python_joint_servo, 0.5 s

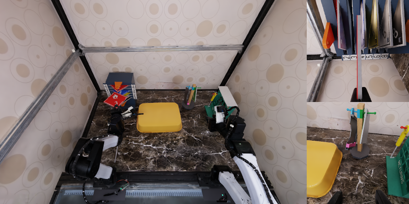R joints -3 41 38 -22 -11 -6, 287 -286 236, 90 15 -41, 17 -99 0, 39. L joints -11 83 26 56 -27 91, 404 304 199, 96 28 -3, -4 1 -100, 5. Camera -123 54 879, 64 0 -77, -1 -100 -1
right.servo_j([-0.045, 0.715, 0.656, -0.375, -0.185, -0.099])
right.gripper.move(0.039)
left.servo_j([-0.195, 1.453, 0.453, 0.981, -0.480, 1.585])
left.gripper.move(0.005)

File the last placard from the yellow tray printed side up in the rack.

right.gripper.move(0.040)
left.servo_j([-0.189, 1.500, 0.517, 0.997, -0.487, 1.584])
left.gripper.move(0.000)
